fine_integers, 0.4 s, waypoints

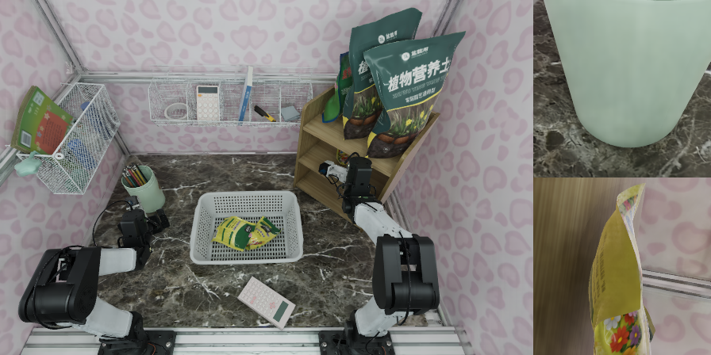R 489 -360 213, 90 -31 -32, 31 -9 95, 13. L 379 365 70, 83 29 -47, 35 -93 5, 94. Camera -116 -57 883, 63 0 -77, 0 -100 0
48901,-35959,21293,16047,11679,8135,1350,37901,36463,7026,-25278,-5033,-15331,9374

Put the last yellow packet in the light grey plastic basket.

44139,-33273,21438,15394,11867,8826,0,37903,36469,7042,-25270,-5018,-15333,9373
